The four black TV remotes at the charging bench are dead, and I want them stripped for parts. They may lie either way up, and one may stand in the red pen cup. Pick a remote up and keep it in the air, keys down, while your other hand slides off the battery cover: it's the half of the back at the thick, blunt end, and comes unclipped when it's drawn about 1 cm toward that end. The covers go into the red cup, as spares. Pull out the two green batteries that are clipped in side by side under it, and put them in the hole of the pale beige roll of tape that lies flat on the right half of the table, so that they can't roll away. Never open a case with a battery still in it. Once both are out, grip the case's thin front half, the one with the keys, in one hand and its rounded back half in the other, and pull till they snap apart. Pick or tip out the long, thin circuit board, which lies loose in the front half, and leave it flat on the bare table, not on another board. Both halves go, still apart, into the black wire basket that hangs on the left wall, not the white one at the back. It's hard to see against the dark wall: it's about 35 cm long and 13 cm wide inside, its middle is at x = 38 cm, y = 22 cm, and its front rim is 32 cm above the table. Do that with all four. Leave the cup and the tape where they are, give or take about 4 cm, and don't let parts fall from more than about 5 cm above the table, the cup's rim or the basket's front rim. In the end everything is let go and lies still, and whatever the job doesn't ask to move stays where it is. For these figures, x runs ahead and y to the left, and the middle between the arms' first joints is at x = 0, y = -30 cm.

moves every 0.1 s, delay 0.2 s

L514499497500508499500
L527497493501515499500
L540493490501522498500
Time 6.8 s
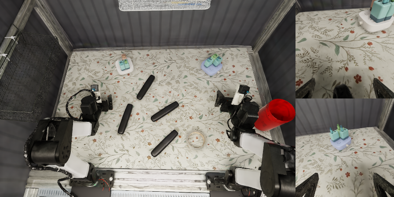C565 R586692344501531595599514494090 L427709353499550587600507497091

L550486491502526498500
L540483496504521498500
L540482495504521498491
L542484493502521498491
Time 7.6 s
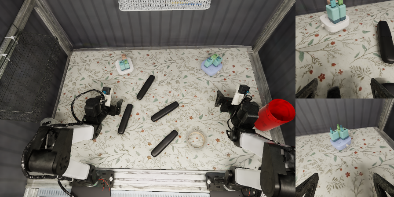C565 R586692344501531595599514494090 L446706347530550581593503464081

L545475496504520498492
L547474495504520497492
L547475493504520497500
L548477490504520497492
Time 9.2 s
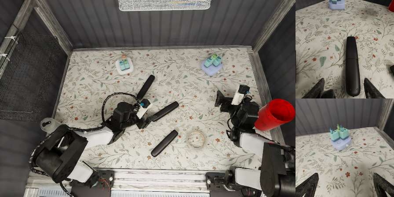C565 R586692344501531595599514494090 L496703325575548547554498416061

L516502502504500496500
L514497504504500496500
L512495505504499496500
L512495504504499496500
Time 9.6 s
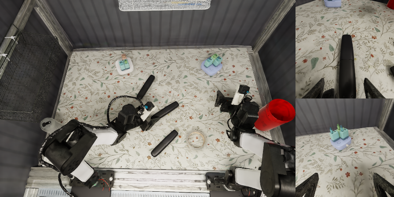C565 R586692344501531595599514494090 L500707324575548545553498415061

L512495504504500496500
L512496505504500496500
L511495505504500496500
L510492506504500496500
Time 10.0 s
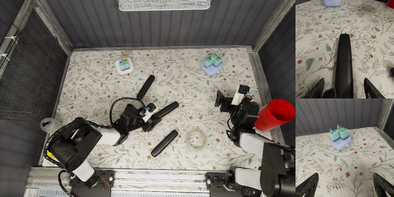C565 R586692344501531595599514494090 L502709323575548546553498415061

L509489506504500496500
L507488507504500496500
L507488506504500496500
L507488506504500496500
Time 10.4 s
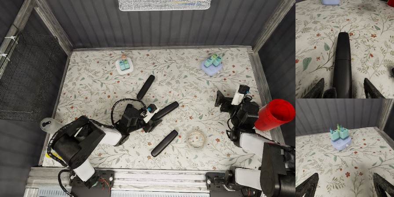C565 R586692344501531595599514494090 L502711323575547546553498415061

L507489506504500497500
L506490505503500497500
L504493504
L502497501
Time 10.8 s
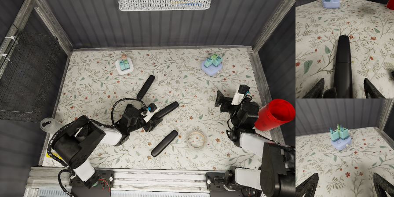C565 R586692344501531595599514494090 L504708324576544547552499415061

L501500500
hold
hold
hold
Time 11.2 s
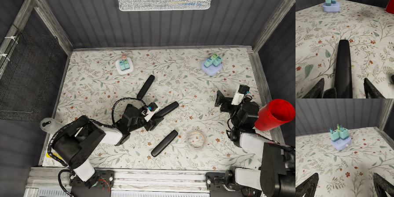C565 R586692344501531595599514494090 L504708325577543547553499415061

hold
L504505503501500500500
L507508506502500499500
L509510508
L507505506503500498500
L506501506503500498500
L505500505503500498500
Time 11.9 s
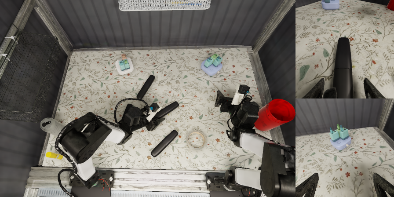C565 R586692344501531595599514494090 L506711326577544547552499415061

L505502505
L503501503
L502502502
L502502502
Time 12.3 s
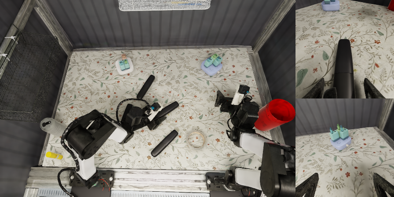C565 R586692344501531595599514494090 L508713327577542548552500415061

L503503502
L502503502
L501501501
hold
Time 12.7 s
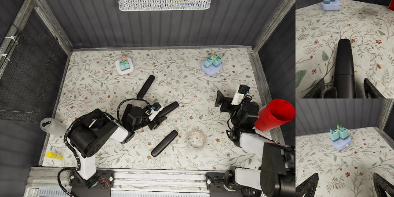C565 R586692344501531595599514494090 L509714328578541548552500415061

hold
hold
hold
hold
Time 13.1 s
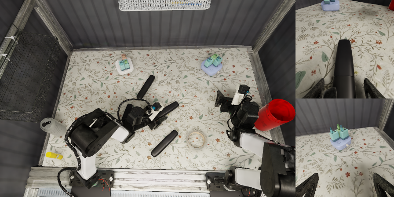C565 R586692344501531595599514494090 L509714328578541548552501415061

hold
L500502499500500500460
L500501499500500500460
L500501499500500500460
L500501499500500500468
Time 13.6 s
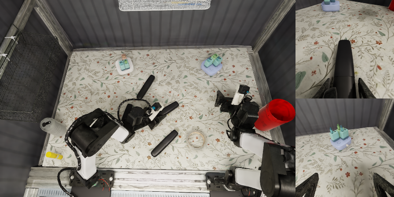C565 R586692344501531595599514494090 L509713328578540548552501415038

L500501499500500500468
L500501499500500500468
hold
hold
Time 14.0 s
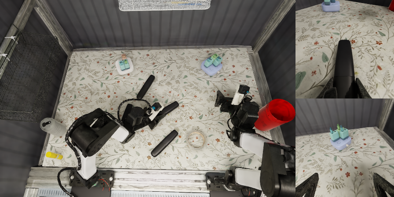C565 R586692344501531595599514494090 L509713328578540548552501415034

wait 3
R489496492501492499500 L499495499
R477493484501485499500 L499489499
R467489477501478498500 L499479498499503500490
R461485474502475498500 L499470496500506499490
R470491481501481498500 L499471497501506498490
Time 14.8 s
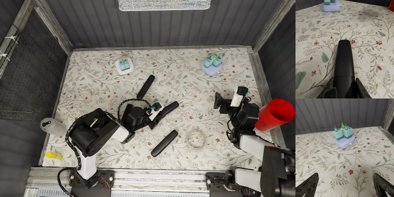C565 R582691342494531595599514502090 L509713328578541548553501415034

R472497480499482498500 L499463491502511497490
R471500479497482498500 L495460486502514497490
R471499478498482498500 L493456484502516497490
R468495477499481498494 L493455476503518496490
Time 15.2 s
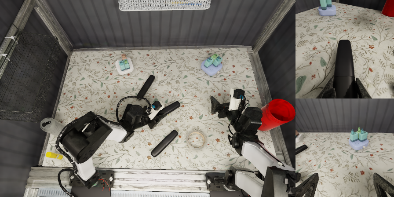C565 R574686336477528593597512520090 L509707326581540543548499412034

R466497475498480499494 L491461467503520497490
R468499476497481499500 L491470465502519498490
R468498475498481499495 L489472461501520497490
R468499474498480498495 L488471459501520497490
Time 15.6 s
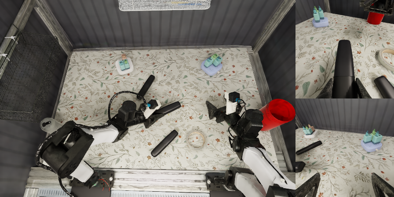C565 R565682331462526589592510537085 L507694321587535533536499407034

R469498475498481498500 L487473459501520497490
R466495473498479498495 L487472459502520496490
R463492471499477498495 L487474460502520496490
R471491477499481499500 L489482467500516498490
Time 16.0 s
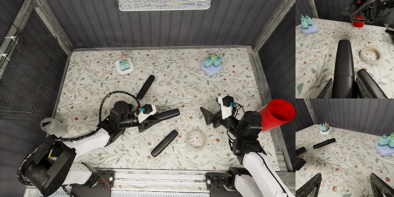C565 R556681324447527580584509553079 L503686312593532520521499402034

R471486478501481499495 L491483471500514498490
R468485477501479499495 L492485473500513498490
R473486481501482499500 L493487479500511498490
R473485480501481499495 L493487483500509498490
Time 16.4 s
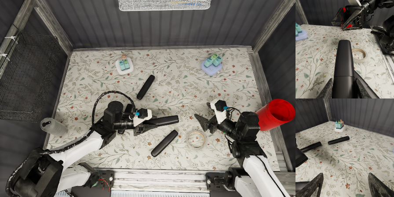C565 R547680317433528569573508568072 L501680304595529508509500400034

R472485478502479498495 L494488486500508499490
R466483474502475498493 L495488489501506499490
R465484473502473499495 L496488491502505498490
R468487474501473499493 L497487494502505497490
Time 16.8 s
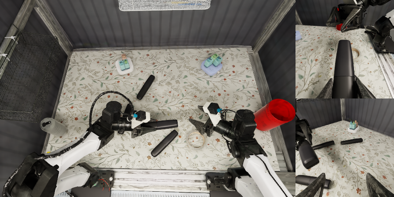C565 R537676310419528552556506583064 L499680300596529502503498400034

R471490475501473498500 L498488495502504497490
R474491477501473498500 L498488496502504498490
R476491478502472499500 L498488496502504498490
R480493481502474500500 L498489497502503498490
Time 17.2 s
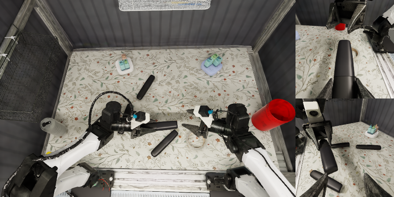C565 R528673305410529533536504593058 L499679300596529501502498400034

R484495483501476500500 L499490498502502498490
R489496485501480500500 L500494499
R492495486500483501500 L500498500
R495496487500486501500
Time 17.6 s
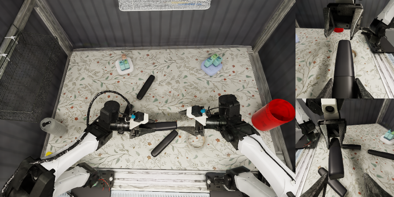C565 R523673303406530513514502599058 L498677299596527499499500400034

R496496488499489501500
R492498489498492501500
R488499490497494502500
R488500492497495502500
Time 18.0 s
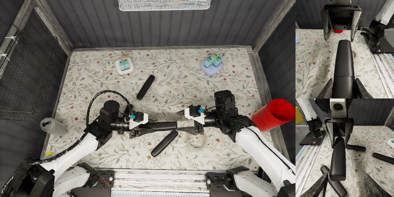C565 R521673302405531504504499600058 L498676298596527499499500400034

R490501495497497501500
R491504496496499501500
R491506496495499500500
R494507497495500499500
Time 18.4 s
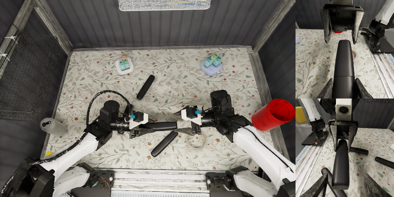C565 R518672300404530500499497600058 L498676298596527499499500400034

R496506498495501499500
R497506498496501499500
R497506497496500499500
R497505497496500499500
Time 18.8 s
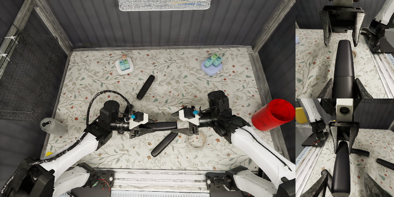C565 R516673300404529500499498600058 L498676298596527499499500400034

R496506497496500499500
R496507497495500499500
R497507497495500498500
R499506498495500498500
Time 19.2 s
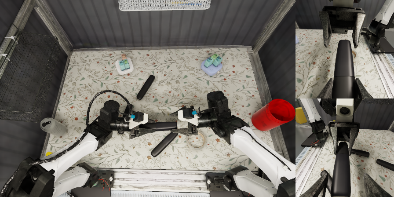C565 R515673300404529500499497600058 L498676298596527499499500400034

R499506498496500498500
R500505497496500499500
R500505497496500499500
R500504497496500499500
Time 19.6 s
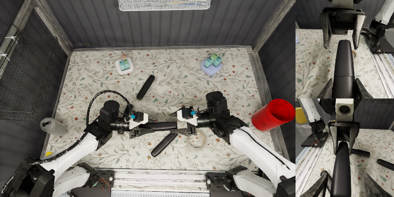C565 R514673300404529500499498600058 L498676298596527499499500400034

R500504498497500499500
R500503498
R500503498
R500502498
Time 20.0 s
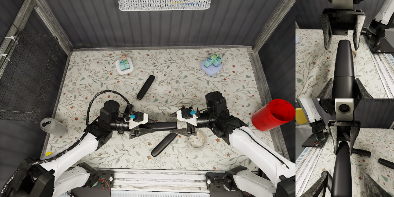C565 R514674300404529499499500600058 L498676298596527499499500400034

hold
hold
hold
hold
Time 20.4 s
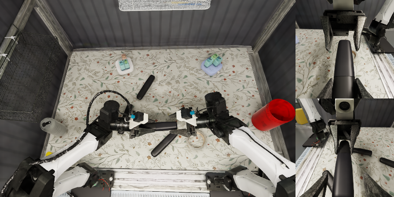C565 R514674299405530499499501600058 L498676299596527499499500400034

R500499500500500500460
R500499500500500500460
R500499500501500500461
R501499501501500500469 L501499498
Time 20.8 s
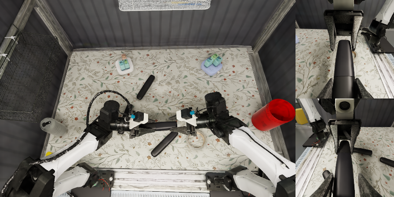C565 R514675299405530499499502600036 L498676299596527499499500400034

R501499501501500500469 L501499498
R501499501501500500469
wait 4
R502499500 L498500499
R503498500 L496500499
R505498500 L495500498
R507498500 L493501498
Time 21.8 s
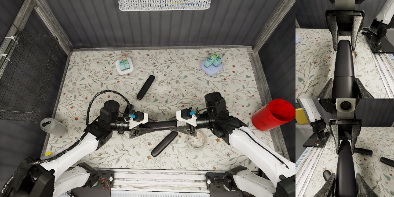C565 R514675299405530498499502600032 L498676299596527500500500400034

R509498500 L491501498
R511498500 L489502498
R512498500 L487503497
R513498501 L485504498
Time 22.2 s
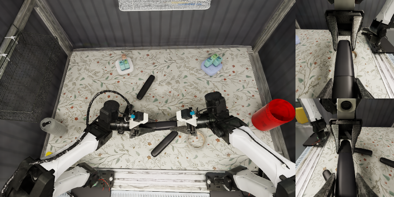C565 R514674299405530498498500600032 L498676299596527499499501400034

R514499501 L483506497
R516500502497502500490 L482509498497499502490
R517501502496503499490 L480512498496499503490
R518502502495503499490 L479515499495498504490
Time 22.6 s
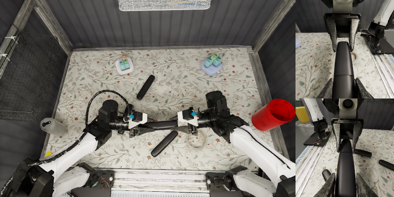C565 R515673299404529497496497600032 L498674299597524498497504400034

R510500499496501500490 L485512496496499503490
R502497495498498501490 L493508490497502501490
R500495496 L495506491
R499494497 L495505493
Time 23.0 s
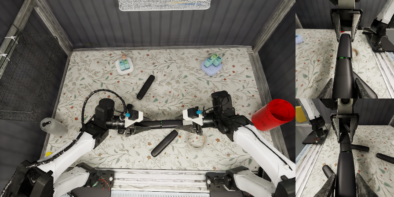C565 R520675300405531500501501600032 L494676301596527500500501400033

R499493498 L496504494
R499493498 L496504494
R499493499 L497504495
R499494499 L498504496
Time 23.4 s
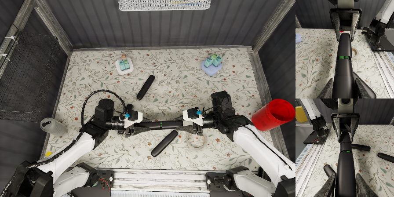C565 R520675300405532499500502600032 L493676300596527500500501400033

R499494500 L499504497
R499496500 L500503497
R499497501 L500502498
hold
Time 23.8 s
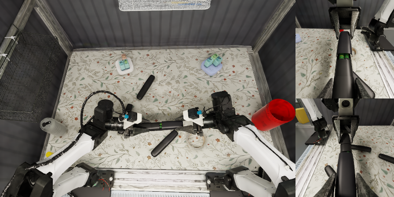C565 R520674299405530498499502600032 L492677299596527499499500400033

hold
hold
hold
R503495502 L500502500
R507491501 L501505500
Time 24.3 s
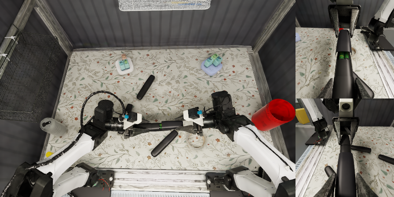C565 R520674299405530498499502600032 L492677299596527499499500400033

R512484500 L502509500
R517480498 L503512501
R514486496496503498490 L504512503501496500490
R510494493494506497490 L505510505501493501490
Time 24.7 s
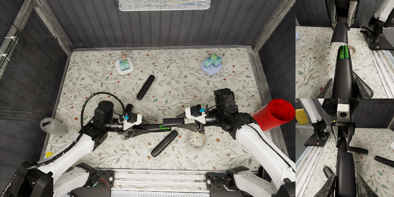C565 R522669301404529500500499600032 L492679298596527499499499400033

R511501492490512495490 L508508510501486502490
R516504497488518492490 L511506514502480503490
R523509502485523490490 L514504519502475503490
R529512506484526489490 L516500525502471503490
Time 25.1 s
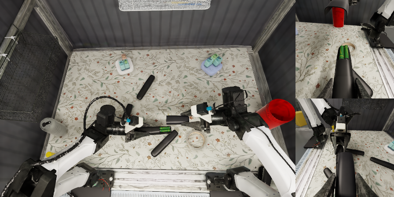C565 R525662300404529506505498600032 L493684296595530502503496400033

R535515507482527489490 L517497531502469503490
R540516508481528489490 L517495534502467502490
R544515508482527489490 L517495536502466502490
R547511508483526489490 L517494538502465501490
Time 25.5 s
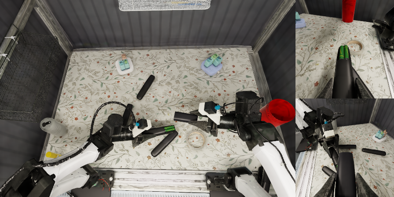C565 R533659301410535525528504596032 L499688296591537518520497402033

R534509504487518491490 L512489536503472499490
R534510501488516491490 L511483537505472497490
R537511500488516491490 L512481535505472497490
R535509501490515492490 L513481531505476496490
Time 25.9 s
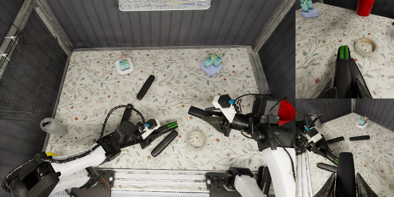C565 R546659304420544541551513585032 L504693300582545535541497409033

R538509502490515492490 L510480524505482495490
R539510501489515492490 L503482522505486495490
R537510501490514492490 L502482519505489495490
R539510501489514492490 L503482516505491495490
